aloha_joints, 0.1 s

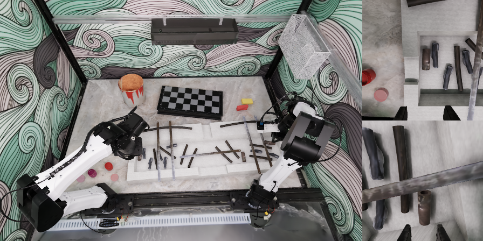R joints -31 103 71 -61 -4 -109, 267 -450 65, -1 9 -100, 98 -21 -3, 24. L joints -38 65 55 -69 -11 -40, 183 198 156, 28 1 -96, 5 -100 0, 36. Camera -180 21 918, 55 -3 -83, -4 -100 1
[-0.664, 1.129, 0.968, -1.201, -0.188, -0.704, 0.39, -0.543, 1.801, 1.232, -1.068, -0.075, -1.898, 0.26]

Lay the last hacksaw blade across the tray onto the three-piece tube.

[-0.664, 1.129, 0.968, -1.201, -0.188, -0.704, 0.39, -0.481, 1.687, 1.275, -1.205, -0.104, -1.864, 0.37]
